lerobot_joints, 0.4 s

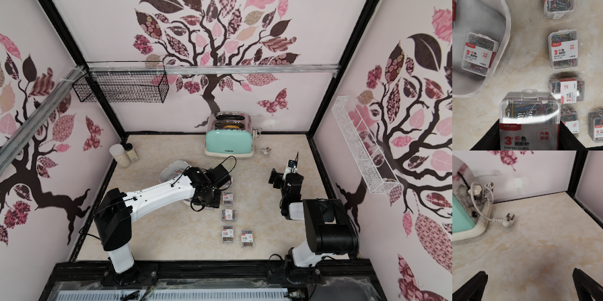R joints -1 89 22 46 6 8, 391 -327 111, 93 -12 -35, -16 -98 -8, 93. L joints -53 105 86 -61 -7 -44, 241 12 125, 21 -4 -98, -16 -99 1, 48. Camera -129 -60 899, 64 0 -77, -1 -100 -1
{"right_j1.pos": -0.9, "right_j2.pos": 88.8, "right_j3.pos": 22.0, "right_j4.pos": 45.9, "right_j5.pos": 6.4, "right_j6.pos": 7.8, "right_grip.pos": 100, "left_j1.pos": -53.0, "left_j2.pos": 105.5, "left_j3.pos": 85.8, "left_j4.pos": -61.3, "left_j5.pos": -7.3, "left_j6.pos": -43.8, "left_grip.pos": 52}

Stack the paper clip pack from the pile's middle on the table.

{"right_j1.pos": -0.9, "right_j2.pos": 88.8, "right_j3.pos": 22.0, "right_j4.pos": 45.9, "right_j5.pos": 6.4, "right_j6.pos": 7.8, "right_grip.pos": 100, "left_j1.pos": -71.2, "left_j2.pos": 113.3, "left_j3.pos": 91.7, "left_j4.pos": -62.9, "left_j5.pos": -11.7, "left_j6.pos": -73.9, "left_grip.pos": 39}
